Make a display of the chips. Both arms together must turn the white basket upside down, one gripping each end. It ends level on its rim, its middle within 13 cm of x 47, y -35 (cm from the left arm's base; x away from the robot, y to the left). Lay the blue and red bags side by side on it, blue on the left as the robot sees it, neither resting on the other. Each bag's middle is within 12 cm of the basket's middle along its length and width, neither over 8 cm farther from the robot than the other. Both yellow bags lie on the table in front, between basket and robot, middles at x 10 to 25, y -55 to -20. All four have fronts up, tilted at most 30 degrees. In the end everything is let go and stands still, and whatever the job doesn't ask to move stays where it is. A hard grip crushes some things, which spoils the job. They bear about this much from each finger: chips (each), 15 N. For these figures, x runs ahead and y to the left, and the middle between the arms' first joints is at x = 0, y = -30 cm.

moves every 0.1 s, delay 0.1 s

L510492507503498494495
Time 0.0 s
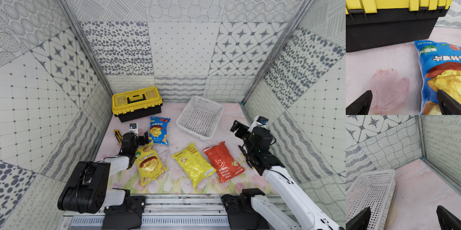C551 R602646347521532592591528469093 L449682358504544590600493498094

L521483514506495489495
L530476520509493483491
L533468524512491480491
L520472520511491483491
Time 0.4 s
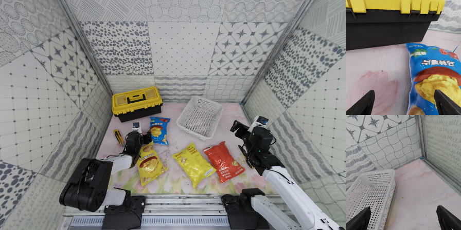C551 R602646347521532592591528469093 L457680360507542591599484499084

L521473517510491481491
L525473516510491479491
L519477514508492483491
L526477513508493481491
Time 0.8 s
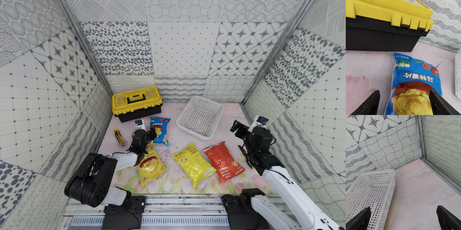C551 R602646347521532592591528469093 L466675364508534594595468504071

L527479512508492479491
L536482510507491475491
L542484507507492473491
L526486506506492479491
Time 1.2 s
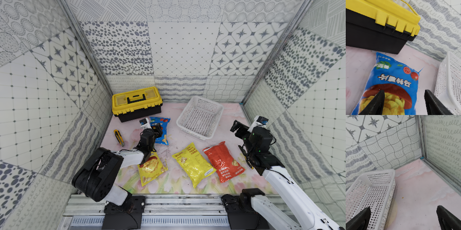C551 R602646347521532592591528469093 L477672365510529595587451506057

L524489504505492479491
L528492502504492477491
L523492503503493481493
L529495499503494479500
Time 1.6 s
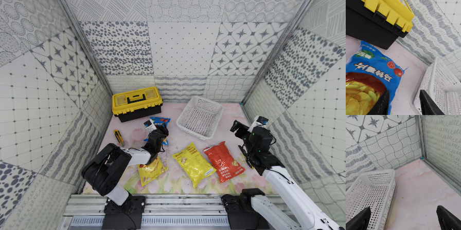C551 R602646347521532592591528469093 L487672365511526596576435509044

L530496498502493478500
L524498499502493481500
L529500495502494480500
L529500494502492477500
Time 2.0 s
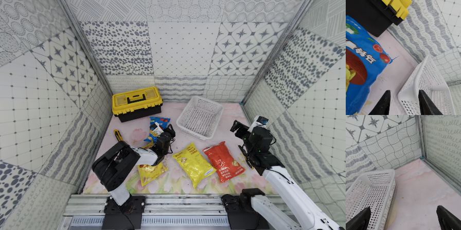C551 R602646347521532592591528469093 L498673362513524596562422511042

L523499496502493481500
L526500494502493480500
L522500494502492479500
L520500495501492481500
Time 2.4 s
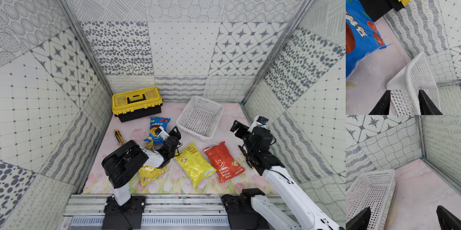C551 R602646347521532592591528469093 L506675359513522597549414513042

L519501494501493482500
L515500496502493483500
L513501497502493484500
L512502497501494486500
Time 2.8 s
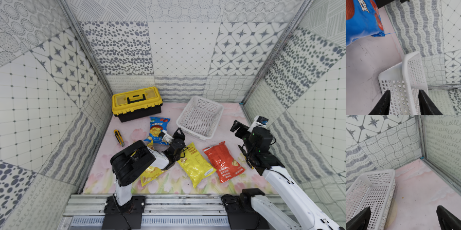C551 R602646347521532592591528469093 L513676357512520597534407515042

L508499499501495489500
L507497500502495490500
L507499501502494490500
L508501500502494489500
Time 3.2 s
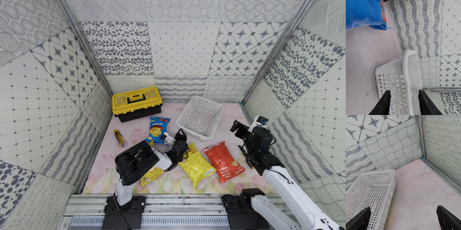C551 R602646347521532592591528469093 L515677356510519598524404516042

L509501499502495489500
L508500499502495489500
L506498500502496492500
L504498501501496494500
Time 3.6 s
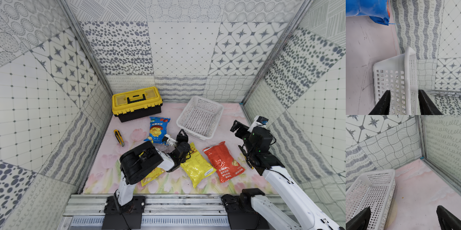C551 R602646347521532592591528469093 L518678355508517598515402516042

L501498502501497496500
L501500502501498498500
hold
hold
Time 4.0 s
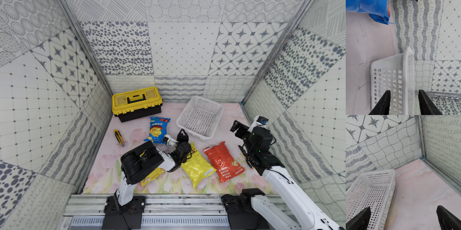C551 R602646347521532592591528469093 L518677355507516598511402515042

hold
hold
hold
hold
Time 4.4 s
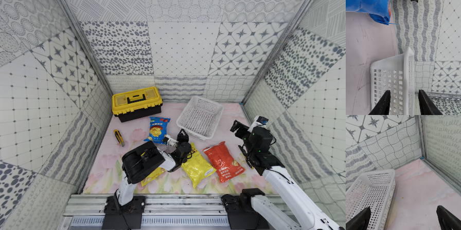C551 R602646347521532592591528469093 L518677356506516599510402515042

hold
hold
L501501511
L502502522
L502503529
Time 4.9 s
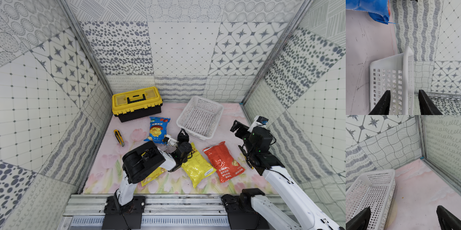C551 R602646347521532592591528469093 L520677357506515599509401514042

L500505531
L499506520498502502495
L501506509498503503495
L502506502498503504491
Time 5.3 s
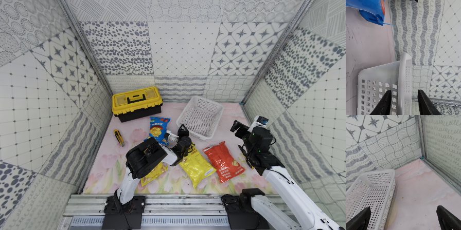C551 R602646347521532592591528469093 L519677365504514599506401513039

L502506501498503504491
L502506501498503504491
L501505501498503503491
L501504501498502503491
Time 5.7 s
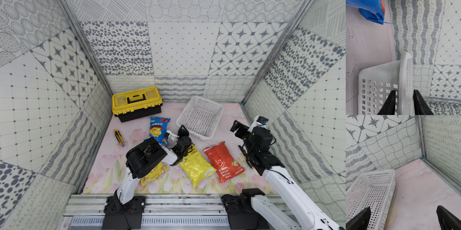C551 R602646347521532592591528469093 L520677365505514599508401514026

L499503501498501502491
L498502501499500501491
L498500501500500500492
L499499501500500500493
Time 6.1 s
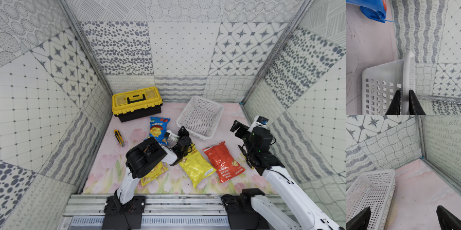C551 R602646347521532592591528469093 L520678365506516599510402515013

L499500500500500500495
L498502500499500501495
L499502499499500501495
L499502499499500501495
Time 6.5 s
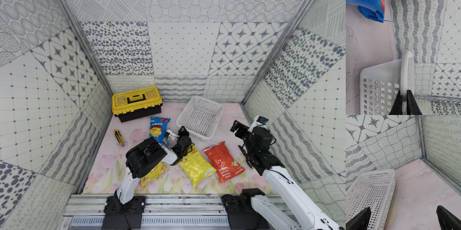C551 R602646347521532592591528469093 L520678365507515599509401515008

L499502499499500501506
L499502499
L499502499
L499502499
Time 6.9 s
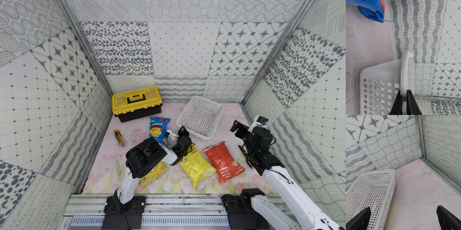C551 R602646347521532592591528469093 L520678365507515599509402515009

L499502499
L499502499
L499502499
L499502499
L499502499
L499502499
hold
L499502499
R495492512498496500495 L498500501499503501500
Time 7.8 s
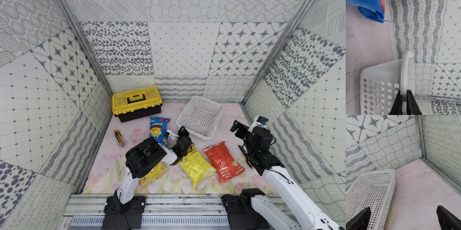C551 R602646347521532592591528469093 L520678365507516599510402515009

R491484524496491499495 L498498503499507501500
R490481526497491499494 L498498504499507501500
R488475530497488499491 L501498504499509501500
R485478530496486498491 L504498503499510501500
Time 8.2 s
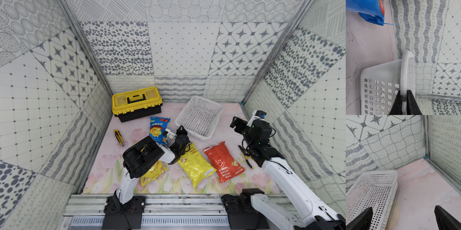C551 R600643355515537592592528474084 L517678367510517598510402516009

R485475536495485498491 L505498503499511501500
R487483526496488498495 L508499502500510501500
R487487526496487498491 L510499501500511501500
R487490529495485499491 L512499501500513501500
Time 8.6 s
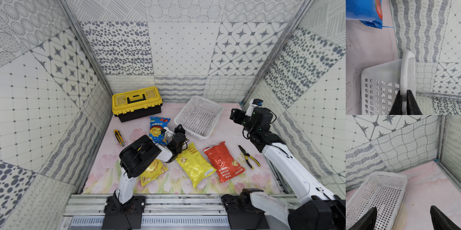C551 R597637364506540592595527482074 L516678368514519597511402517009

R486485539494483499491 L511499501500514501500
R488488528496486499495 L512497500500513500500
R487490527496485500491 L514498500500514500500
R487494529496483500491 L515498500500515500500
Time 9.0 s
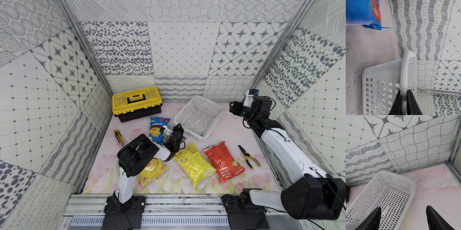C551 R594634375494544589596526493062 L515678370519520596513402518009

R488492538496482501491 L515498501501515500500
R488496541495480501491 L516498500501517500500
R487500539495479502491 L516498500501518499500
R488501533495480502493 L515498500501517499500
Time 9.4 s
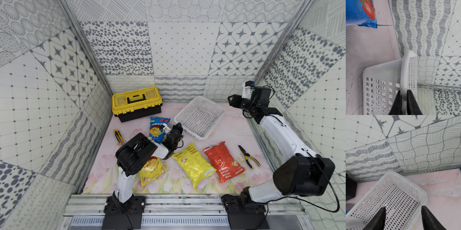C551 R592632388481548586596528506048 L515678372527521594515403517009

R489507532495479504500 L516498500501517499500
R490512532494478506500 L516498500501517499500
R492511526495481505500 L516498499501516499500
R494520524494480507500 L517498501501517499500
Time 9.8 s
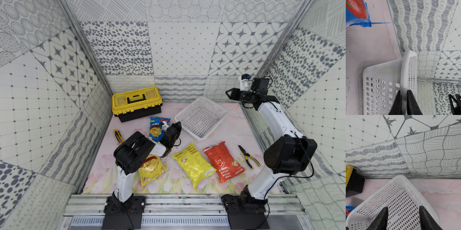C551 R592634402463550578592534522043 L515678374537521590517403516009

R494525522494478510500 L518498502501518499500
R494519517496481509500 L518497501501516499500
R497529513494482511500 L519498502501516499500
R498534508492482513500 L520498503501517499500
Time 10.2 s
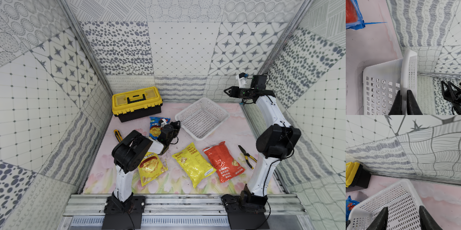C551 R593640409449550570585541532043 L515678376544521587518403515009

R497525507494484512500 L520498502501516499500
R500533503492485514500 L521501503501517499500
R501538497490486517500 L521503503502517498500
R500531496492488515500 L520504503502515498500
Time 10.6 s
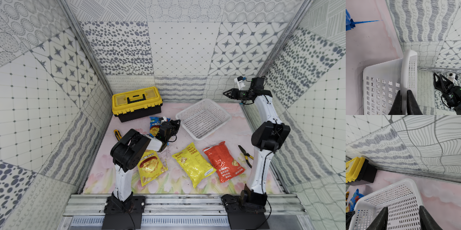C551 R594649414436547561576552539043 L516678378553522582519403514009

R502536493489489517500 L519503499502513498500
R503538491488490518500 L516502498502509499500
R500529491490491516500 L514502497502507499500
R502535486487493518500 L513502498502506499500
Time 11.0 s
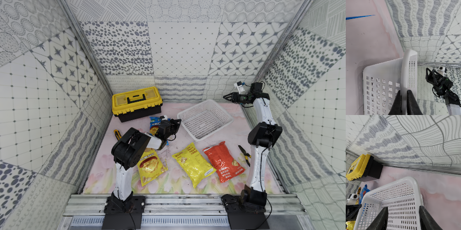C551 R597659414426542552565565539043 L518678379558522578519403513009

R503535484486494519500 L513502498502506499500
R502528486488495517500 L513502498502506499500
R503527487488496516500 L511502498501505499500
R502524488489497516500 L508502498500503499500
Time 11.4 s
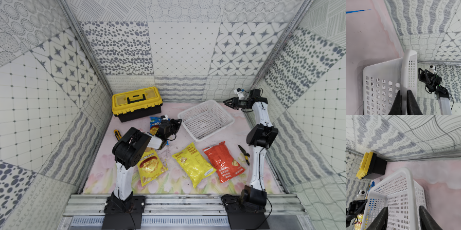C551 R600670411419538545554578532043 L519678379561521577520403511009

R501520488489497515500 L505502498
R500517489490497514500 L503502498
R500514489490498515500 L502502498
R499511489490498516500 L502502498
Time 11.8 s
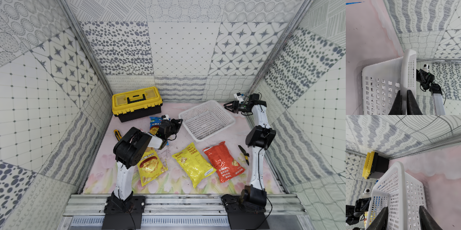C551 R601676409416533542546585525043 L520678379562520576519402510009

R499510489491498517500 L502502498
R499509490491498516500 L501502499
R498507492493498514500
R498502491492498517500 L498502501
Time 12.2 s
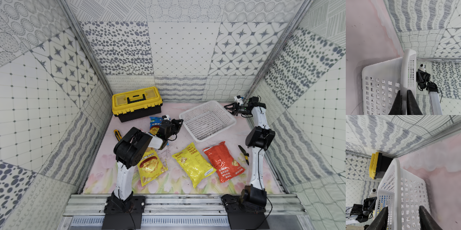C551 R601679407412527540537591520043 L521678379563520575519402510009

R497498489491497520500 L498502501
R497496489491497520500 L498502501
R498498491493498516500 L498502501
R499499494495498512500 L498502501
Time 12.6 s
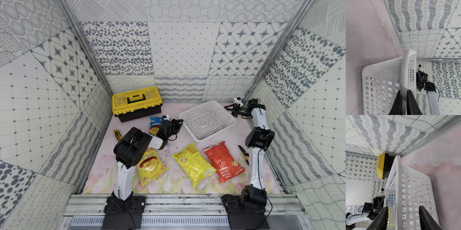C551 R601678405409518538525596514043 L521678379563520575519402510009

R499499495496498509500 L498502500
R499500496497498508500 L498502501
R499501496497498507500 L498502501
R499502496496498506500 L498502500
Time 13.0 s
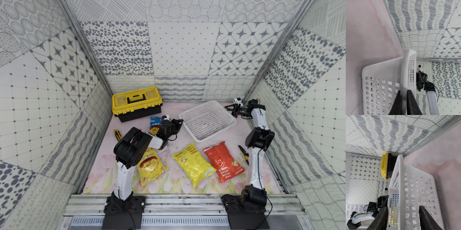C551 R601677405408515538521597514043 L521678379563520575519402510009

R500503497496499505500 L498502500
R500502498497499503500 L499501500
L499501500
L499501500
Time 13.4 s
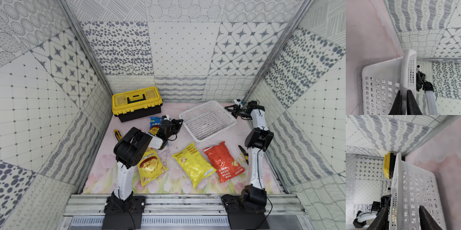C551 R601679404408512537517598511043 L521678379563520575519402510009

hold
L499501500
hold
L499502500
R499500506505500492500 L499501500
R497500512509501486500
R497499517513501480500
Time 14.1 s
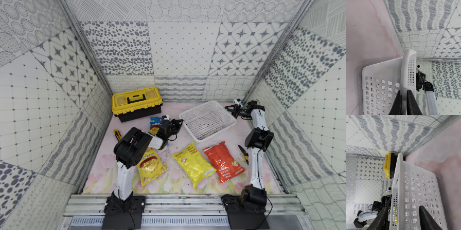C551 R601678405408512537518598512043 L521678379563520575519402510009

R500500520516502476500
R495491520518501477500
R490478520522499477500
R485457514524497482500
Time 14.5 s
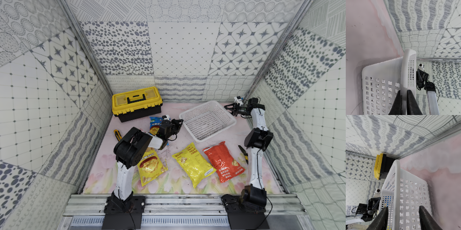C551 R601679409411522540533592522043 L521678379563520575519402510009

R481437509526495486500
R491454502515497494500
R502481497503499499500
R506501495497500502500
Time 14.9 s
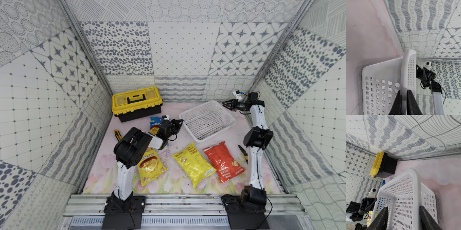C551 R597669411412524540540584537043 L521678379563520575519402510009

R508521492489501505500
R512529490484502508500
R510527491486502507500
R507525489484501512500
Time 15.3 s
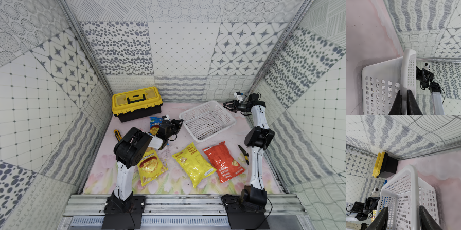C551 R599673409411523540536589529043 L521678379563520575519402510009

R503519486484500516500
R497511493485499517500
R493507500487499517500
R488504511491499512500
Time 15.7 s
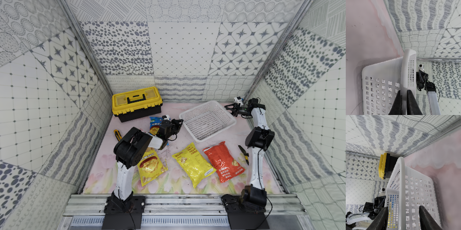C551 R601678406409517538524596515043 L521678379563520575519402510009

R487501517496499507500
R488496516
R484494515
R484496513
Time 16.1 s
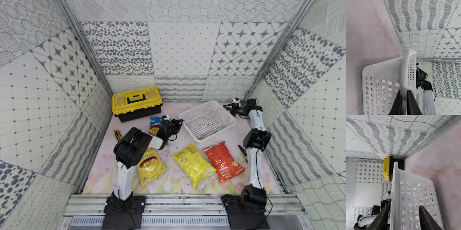C551 R599679410408512538516598509043 L521678379563520575519402510009

R486499512
R489502509
R490503507
R490502507
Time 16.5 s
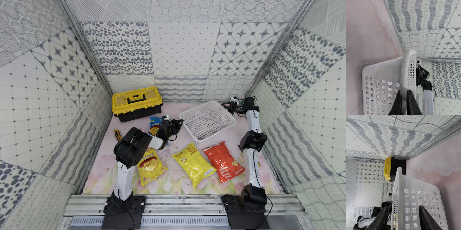C551 R596679412408511537515599509043 L521678379563520575519402510009

R488499507
R487498507503500498500
R487498507504501498500
R491499506504501498495
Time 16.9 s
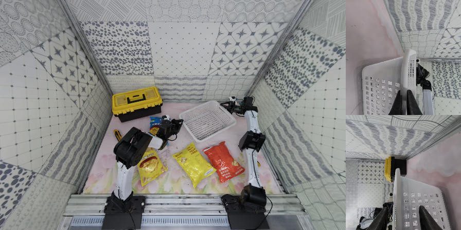C551 R594679413407510536514599507043 L521678379563520575519402510009

R494499506504502498495
R496500505503502498491
R497500504503502498491
R497500504504502498491
